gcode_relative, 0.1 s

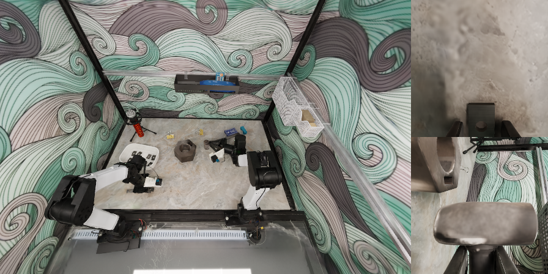R 384 -179 155, 55 82 -19, 15 12 98, 20. L 201 197 19, -4 -26 -97, -99 13 1, 34. Camera -146 -61 882, 62 -10 -77, -12 -99 3

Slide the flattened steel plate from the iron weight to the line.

T1 G91 G1 X0.0 Y0.0 Z0.0 A0.0 B0.0 C0.0 S0.0
T2 G91 G1 X1.5 Y0.0 Z3.0 A0.0 B-0.3 C0.0 S37.6
